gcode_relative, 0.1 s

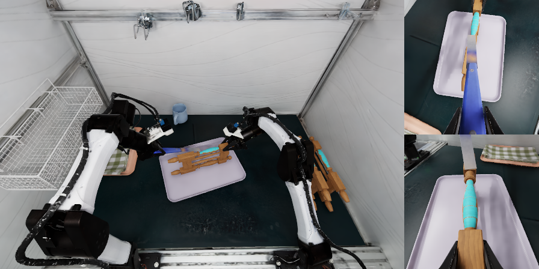R 427 -52 127, -25 85 -46, 96 28 0, 26. L 326 204 250, 25 -53 -81, -90 -43 0, 26. Camera -58 59 795, 64 -1 -77, -2 -100 0

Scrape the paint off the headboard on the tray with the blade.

T1 G91 G1 X0.0 Y0.0 Z0.0 A0.0 B0.0 C0.0 S19.1
T2 G91 G1 X0.5 Y0.5 Z-0.1 A-0.1 B0.0 C-0.2 S20.4
